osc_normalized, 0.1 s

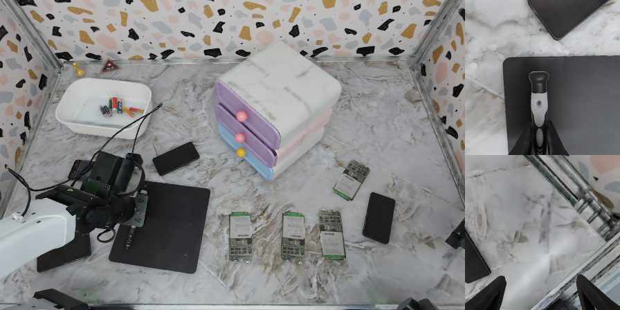R 138 -449 103, 18 -18 -97, -71 -70 0, 73. L 244 232 30, 36 -6 -93, -13 -99 1, 14. Camera 7 -5 697, 50 3 -87, 3 -100 -2

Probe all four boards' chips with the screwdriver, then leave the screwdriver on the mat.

[0.000, 0.000, 0.000, 0.000, 0.000, 0.000, -0.66, 0.001, -0.003, 0.000, -0.001, -0.003, 0.000, 1.00]
